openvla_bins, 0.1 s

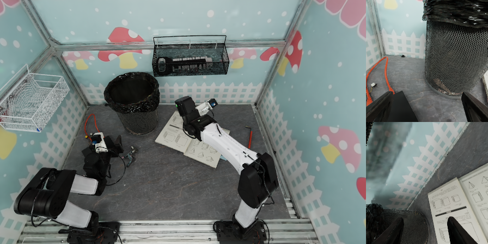R 48 -54 837, 11 -34 93, 56 80 23, 56. L -358 83 880, -3 -74 68, 99 -9 -5, 93. Camera 882, 0 -63 -78

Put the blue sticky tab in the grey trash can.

136 137 131 119 128 138 136 128 128 128 128 128 128 255
